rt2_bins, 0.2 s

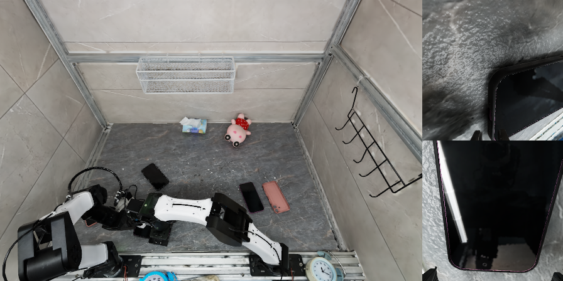R 119 119 37, 0 -1 -100, 99 -16 0, 83. L 136 271 28, -8 -51 -86, -13 -85 52, 14. Camera -117 -57 888, 64 -1 -77, -1 -100 0

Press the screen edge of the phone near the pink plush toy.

0 128 129 127 128 128 126 23 130 125 126 129 130 125 220
